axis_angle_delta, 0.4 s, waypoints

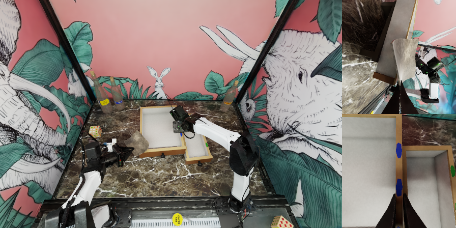R 412 -72 127, 52 1 -85, 1 -100 0, 12. L 277 203 147, 51 -81 -29, 27 -17 95, 0. Camera -96 69 869, 64 -10 -77, -10 -99 5

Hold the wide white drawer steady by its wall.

right position: 0.0 0.1 0.0; rotation: -0.28 -0.09 0.96 0.2; gripper: 5.0
left position: -1.2 -0.2 -0.2; rotation: -0.55 0.64 -0.54 1.3
